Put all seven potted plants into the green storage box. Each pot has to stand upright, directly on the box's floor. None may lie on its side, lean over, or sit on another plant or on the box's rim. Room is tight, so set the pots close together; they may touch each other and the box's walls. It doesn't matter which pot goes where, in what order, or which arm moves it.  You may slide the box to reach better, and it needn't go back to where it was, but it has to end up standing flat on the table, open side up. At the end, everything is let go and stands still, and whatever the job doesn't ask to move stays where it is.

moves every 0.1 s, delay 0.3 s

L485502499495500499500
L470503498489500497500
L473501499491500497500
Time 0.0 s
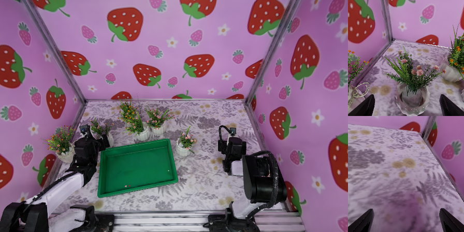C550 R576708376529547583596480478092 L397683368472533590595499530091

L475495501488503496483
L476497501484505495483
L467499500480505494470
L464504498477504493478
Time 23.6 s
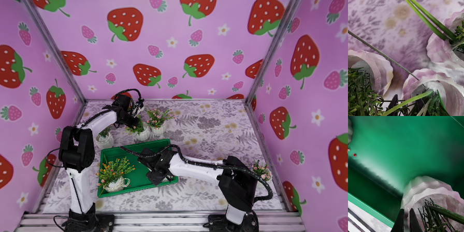C550 R475703325478595520567500574008 L442704401527588539581501442025

R504500498
R503500498
R503500499
R502500499
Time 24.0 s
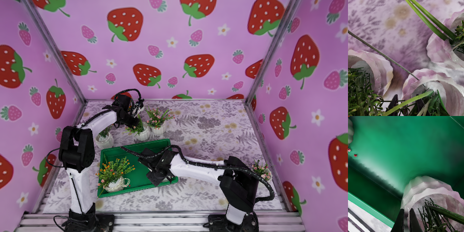C550 R476703325476595521567501574008 L442704401527588539581501442025

hold
hold
hold
R501500500500500500514 L500499500500500500475
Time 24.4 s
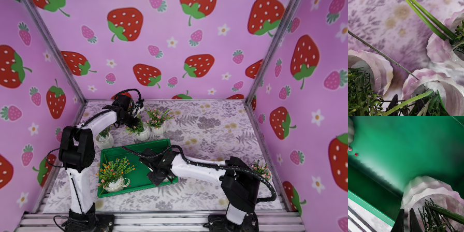C550 R476703325476595520567502574008 L442704401527588539581501442025

R501500500500500500514 L500499500500500500475
R501500500500500500512 L500499500500500500491
R501502499 L500499500500500500493
R501504499 L500499500500500500493
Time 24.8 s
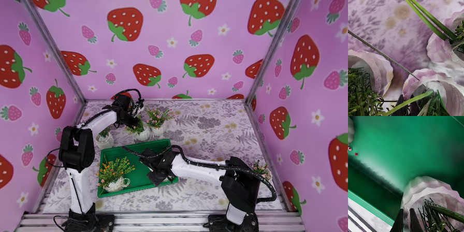C550 R476703325475595520567502574015 L442704402527588539581501441010

R501503499 L500499500500500500493
R500487500 L500492500
R500472500 L500485500
R499466500 L500482500
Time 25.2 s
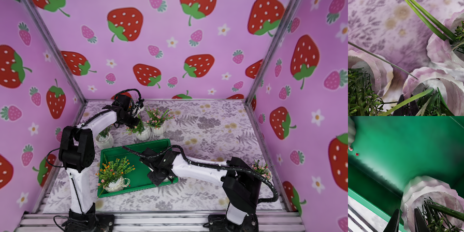C550 R476703325475595520567502574021 L442704402528588539581501441009

R498448506503503502500 L501462502502498499493
R502438510504505503500 L501444502502496499493
R505439528506508503500 L497429494503493499493
R508447546507511503500 L493422485503490498493
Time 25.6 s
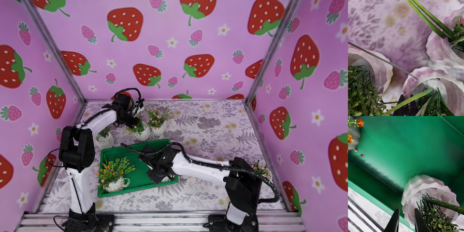C550 R476697325475595520567502574021 L442703401527589537581500441009

R511467552507511501500 L485437470501489498493
R510485550506509499500 L480445461501488498493
R505499544505506498500 L479451459503489498493
R501504531503504498500 L482464468503491498493
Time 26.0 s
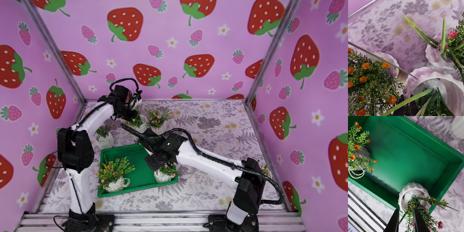C550 R475677335470591529573503568021 L440689401524589539584501446009

R498500534505504500500 L480475469503490498493
R495495540507505502500 L478482468503489499493
R494493550508506504500 L476483462503488499493
R495495542507505503500 L481478473505491498493
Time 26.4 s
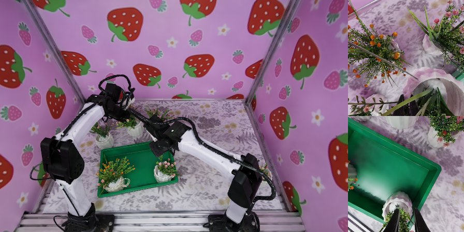C550 R479675347473590534578500562021 L435678390521589541588501453009

R495497542507505503505 L481475474507491498493
R494497543508505503505 L479479472506490498493
R493497551509507504500 L476485464505489498493
R495498543508506504500 L482485473505491498493
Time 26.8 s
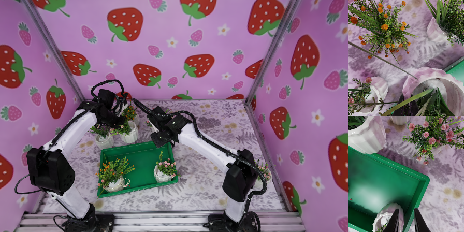C550 R480674359473588540582499557022 L429678380517590540592500461009

R495498543508506504500 L481485473506491499493
R494498545508506504500 L481488471505491499493
R493498553509507505500 L477492464504490499493
R494499543508506504500 L481490473505492499493
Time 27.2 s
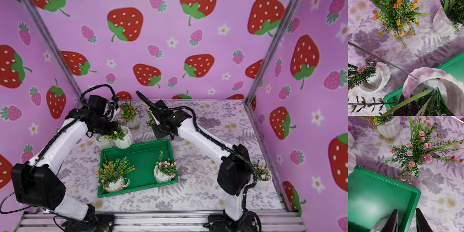C550 R480675370473585546585498552025 L423676370513590542595500469009

R496501543507505503500 L483492474505493499493
R495501544508505503500 L484496475505494499493
R494501553509506504500 L481501470504493499493
R496503543507506503500 L486497478504495499493
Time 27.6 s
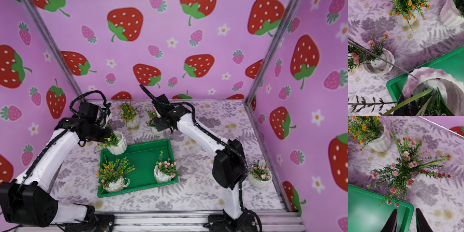C550 R481675382474581552589499546025 L417675361510589543597501476009

R496507542507506503500 L491499486505497499493
R496511543507505504500 L496504493504498499493
R495513550508506504500 L496511493504499499493
R496511541507505504500 L498505497505499499493
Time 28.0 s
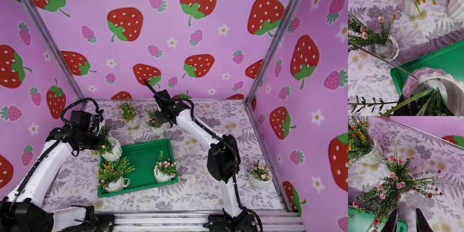C550 R481676394475578557591499541025 L412677352508589544598501481009

R495517532507505503500 L499496501507499499493
R494519523506504503500 L501489505508500499493
R494523521506504503500 L501489505508500499493
R495529519504504502500 L501490504507500499493
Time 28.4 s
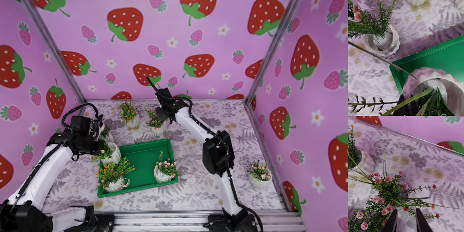C550 R481681404476575562593499537025 L410682349507591541599500483009

R497528517503504502500 L501491503506500499493
R497524514503503502500 L501492502505500499493
R497520512503503502500 L501496502503500499493
R497518510503503502500
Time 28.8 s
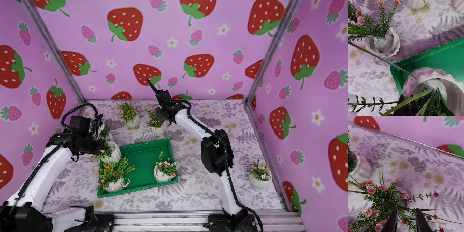C550 R481685408476572565593499536025 L410681350507590544599501483009

R497518509502503501500
R498519509501503501500
R497519508
R498520507
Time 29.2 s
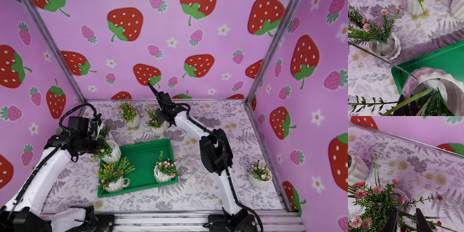C550 R481689409476571566594500535025 L410680350507588547599501483009

R498519506
R498517506
R498514507
R498513507
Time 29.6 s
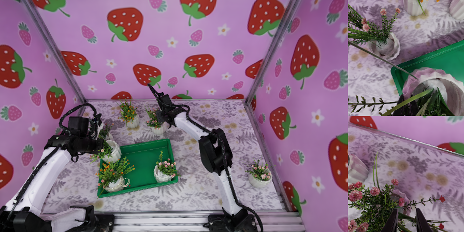C550 R480691410476570567594500535025 L411680350508588547599501483009

R498514506
R498514506
R499511505
R499506503
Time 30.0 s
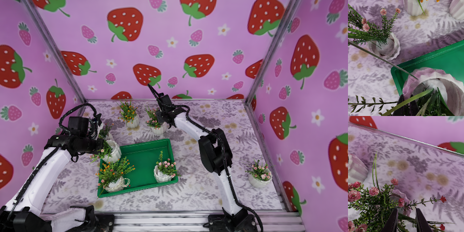C550 R480691410476570567594500534025 L411680350508588547599501483009

R499499502
R499496501
R499497501
R500498500
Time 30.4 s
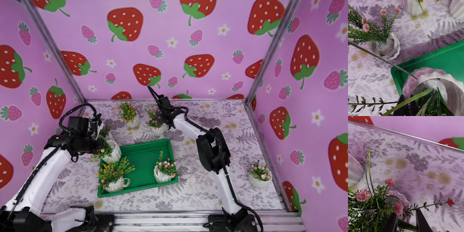C550 R480696411477571567594500533025 L411680350508588547599501483009

R500498500
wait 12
R500506500 L499510498
R501515500 L499520497
R500523500 L500533497
R501529500 L500535499
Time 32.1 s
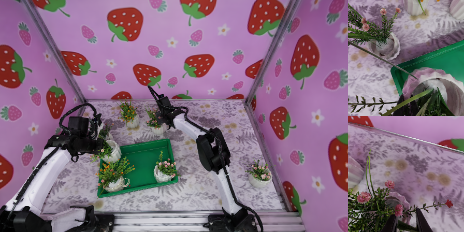C550 R480695411477570567595500532025 L410680351508588547599501483009

R501527500 L501523504504501499493
R500523500 L499515508506501499493
R500520500 L498511511507501500493
R500518500 L498513510505501500493
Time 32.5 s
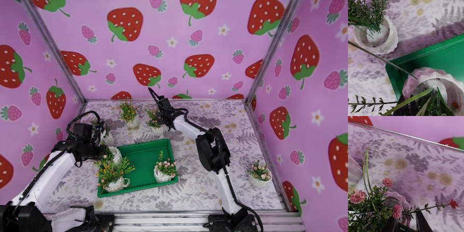C550 R480698411477570568595500532025 L410692348507590542599500483009

R501519499 L498513507503502500493
R501518498 L498510507503502500493
R502518498 L498508507503502501493
R501517498 L498507506503503501493
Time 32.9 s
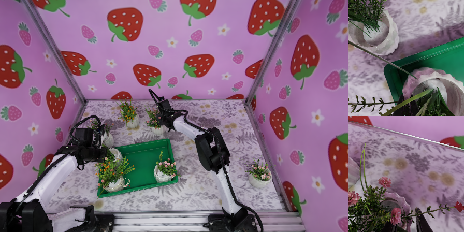C550 R480700412476569569595501532025 L409697349508589545599499485009

R501517498 L498508505502503501493
R502517498 L499509503
R502517498 L501509502
R502515498 L502506502
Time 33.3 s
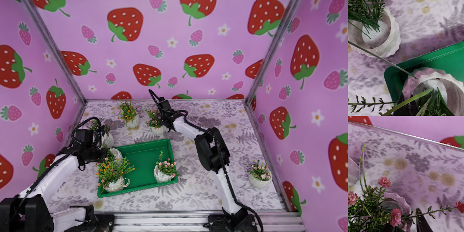C550 R480700412476569569595501532025 L408700350508588546599499485009

R501509498 L501503502
R500502499 L501501502
R499498500
R499498500
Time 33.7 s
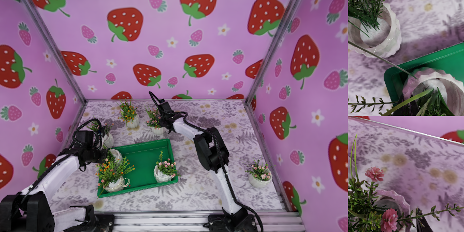C550 R480704411477570567595500532025 L408703351507588547599500485009

R499498500
R499498500
hold
hold
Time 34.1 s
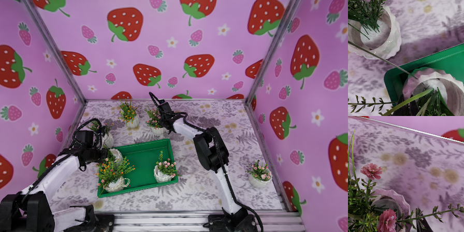C550 R480705411477570567595500532025 L408703351508588547599500484009

hold
hold
hold
hold
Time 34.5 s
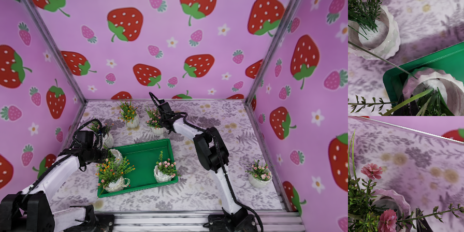C550 R480705411477570567595500532025 L408703351508588547598500483009

hold
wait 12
R500500500501500500475 L500500500500500500514
R500499500501500500475 L500500500500500500514
R501500499501500500490 L500500500500500500511
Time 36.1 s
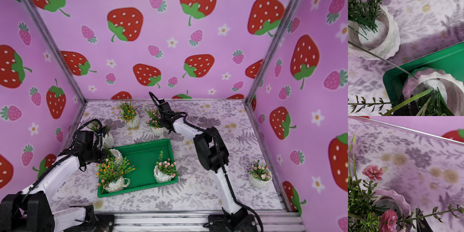C550 R480704411477570567595500532025 L408703351508588547598500483009

R501501500501500500490 L500501498
R501501500501500500490 L499501497
L499502497
R501491499 L499483496
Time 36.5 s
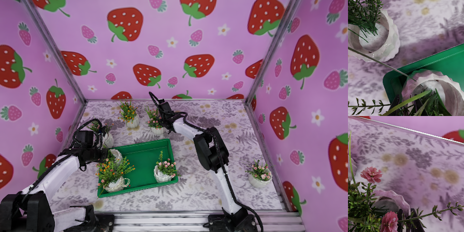C550 R480704411476570567594500533011 L408702352509587549598500482021

R501482499 L499465496
R502461497 L501441502
R502440494500498500490 L503426507502500500500
R501426477501496501490 L512436519
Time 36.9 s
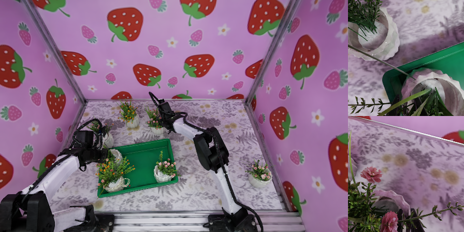C550 R480704412476570568594500533011 L408702351509588547598500482021

R499428481505496503490 L512466510
R498423468506495505490 L518481520495499500500
R495439461506494505490 L517494523494498501500
R494457452503493504490 L519488534498498501500
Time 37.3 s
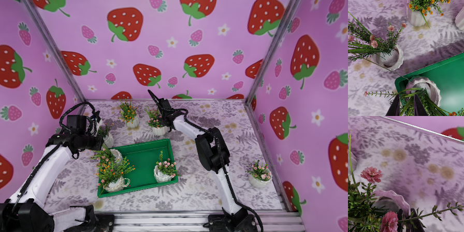C550 R482699408479574564594497534011 L409679359509584554598501482021

R494466450502493503490 L518487538
R494470466502495504490 L513490527501498501500
R496468468504495505490 L513492528502498501505
R497466466505496506490 L515493531502498501505
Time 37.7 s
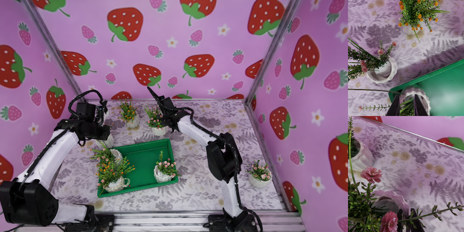C550 R483686396475572564592498539011 L416676368511586550598499481021

R497466458505495506490 L519492540
R493464468505496507490 L515494533
R493466471506497507490 L515496532502498500500
R496472472505498507490 L516496533503498501500
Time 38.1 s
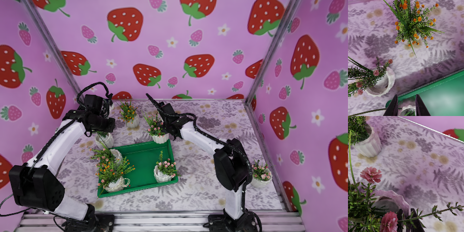C550 R484685384473575561590497543011 L420674377511586550598499481025

R499479465504498506490 L520495540503499501500
R497478474504499506490 L517497532
R495480485505500507490 L516500531502499501500
R495485494505501507490 L516501532
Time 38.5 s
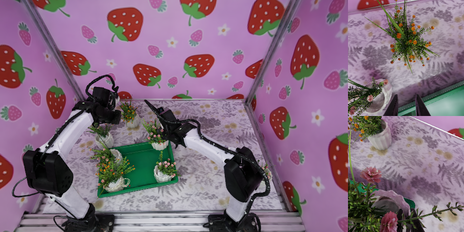C550 R484682373469574560588497548011 L425674388511585552598499481025

R497493495505502506490 L520501539502499501500
R496491497505502506490 L517503530
R493482500506501508490 L516510527
R492473504507501509490 L516513527500498501500
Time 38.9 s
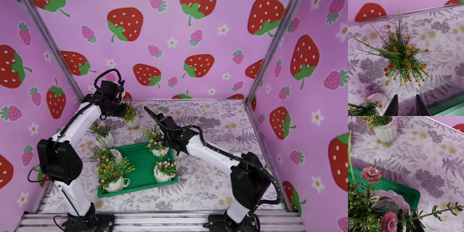C550 R484683366468575559586497550011 L430673400511584554598499481025

R492470506507502509490 L519514535
R493471505506502509490 L516514526
R493473504506502508490 L513521518
R493475504506501507490 L508524510500499502500
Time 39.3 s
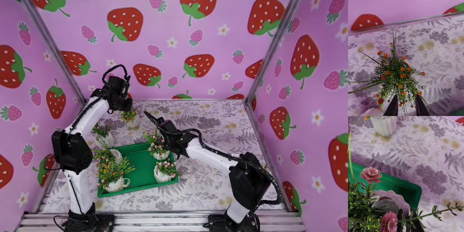C550 R485687364469575558586496550011 L435676410512583555598499481025

R494481504504501505490 L508524511
R496490503502500503490 L508527511
R497495503 L508526510
R498498502 L507525507
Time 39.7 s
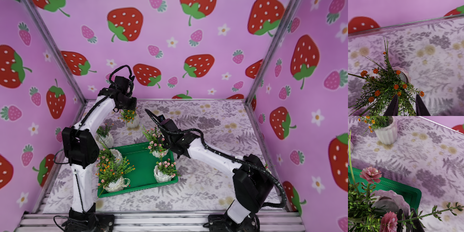C550 R484682365466571562587499549011 L437681416512583555598499481025

R499498502 L506521505
L505519504
L505518503
R500503500 L505518503
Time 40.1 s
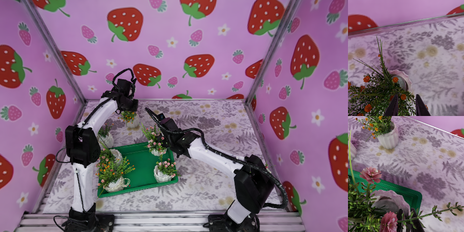C550 R483680366465570563587500549011 L438686418511583555598499481025

R500503500 L505519502
R500503500 L505517502
R500503500 L505514502
R500503500 L505511502
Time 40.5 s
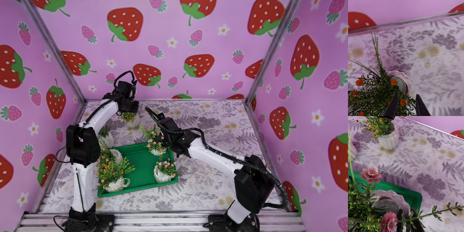C550 R483679366465569563587500549011 L438690418511583555598499481025

R500503499 L505510502
R500503499 L505510501
R500503499 L505511500
R500503500 L505511500
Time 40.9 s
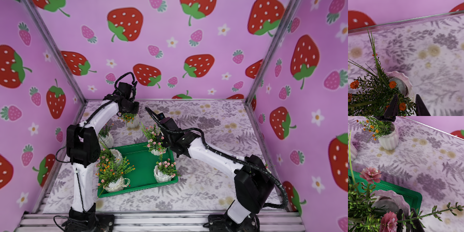C550 R483679366465569563587500549011 L438691418512582556598499481025

R500503500 L504510500
R500502500 L502508500
R500502500 L499504500
R500502500
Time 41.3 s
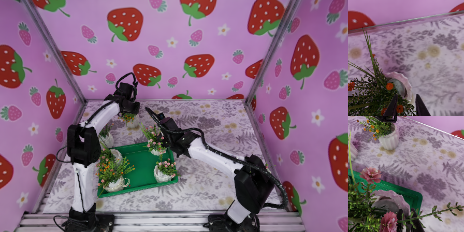C550 R482679366464569563587500549011 L439692419511582556598500481025

R500502500
L499498500
L499498500
hold
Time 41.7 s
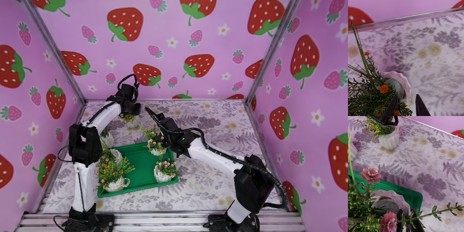C550 R482679366464569563587500549011 L440694419510583555598501482025

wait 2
R500510501 L500507500
R499521502501500499490 L501516500
R499535502 L501522500
R501545500501501498490 L501521502
R502539500 L502513504503500499500
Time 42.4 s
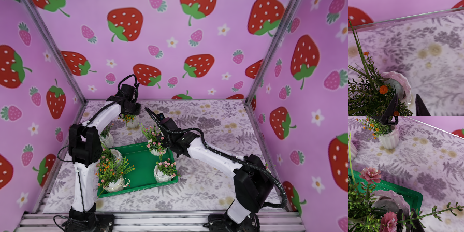C550 R482680366464569563587500549011 L440696418510583555598501482025

R503530503 L502508505503500499500
R502520506504501501490 L502506505
R502518507504501502490 L502503505
R504519505 L501504503
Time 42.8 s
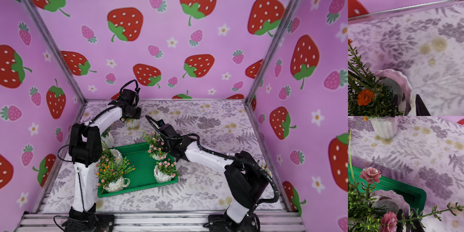C550 R483692366466572561587499549011 L440702417510584554598501482025

R505518504 L501506501
R506516505 L500506500
R507514505 L501504501
R507514504 L501503501
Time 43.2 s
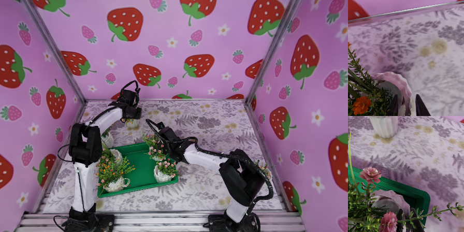C550 R482697367465570562587499550011 L440703418510582556598501482025

R506515502 L500503501
R505516500 L500503501
R505514499 L501503501
R505511499 L501502501
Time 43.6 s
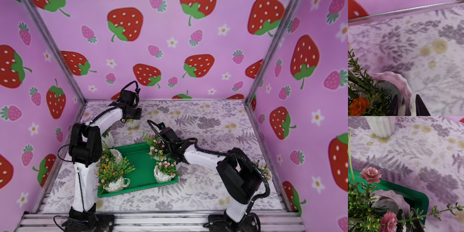C550 R483699368465569563587498549011 L440703418510582556598500482025

R505508500 L500500501
R505507500
R505507500 L500497501
R505507500 L501497501
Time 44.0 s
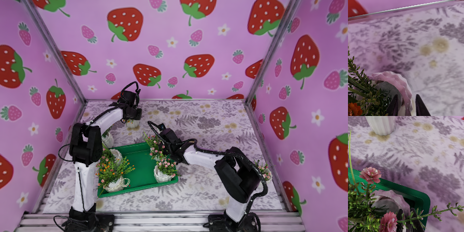C550 R483701368465569563587498550011 L440704418510583555598501482025

R505507500 L501497501
R503505500 L500497501
R502502499 L500497501
R501501499 L501497501
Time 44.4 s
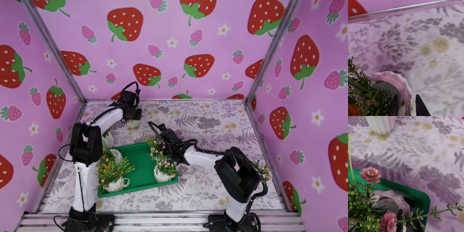C550 R483702368465569563587499550011 L440705418510583555598501482025

R501502499 L501497501
R501502499 L500497501
R501502499 L500497501
R501502499 L500498501
R501502499 L501498501
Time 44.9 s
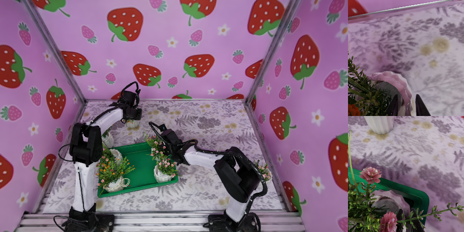C550 R483703368465569563587499549011 L440705418510583555598501482025

R501502499 L501498501
R501502499 L500498501
R501502499
R501502499
R501502499
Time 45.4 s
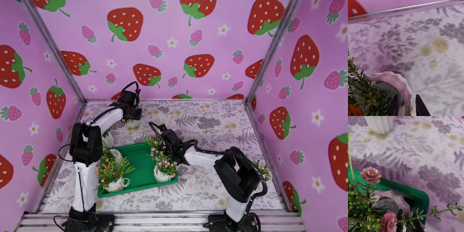C550 R483703368465569564587499549011 L440704418510583555598500482025

R501502499499501499514 L500499500500500500475
R501502499500501499511 L500499500500500500475
R501502499499501499509 L500499500500501500491
R503504497 L500499500500501500492
R503506496497500498500 L500499500500501500492
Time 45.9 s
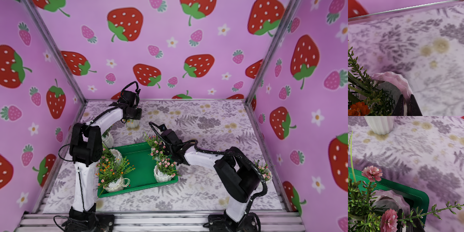C550 R483702369465568564587499549017 L440704419510583556598501482010

R503506496497500497500 L501499500500501500492
R503488495497500498500 L501489500
R503469496497501498500 L501480500
R515463494498504500500 L501466498501502500492
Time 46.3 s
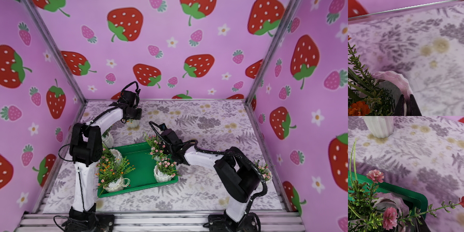C550 R483702369465567565588499548022 L440704418510583556598501482009

R528462492499507501500 L501457497502504500492
R541470487498509501500 L500451494502506500492
R534485490497507500500 L500458494502505500492
R537497488495508499500 L504458482503507500492
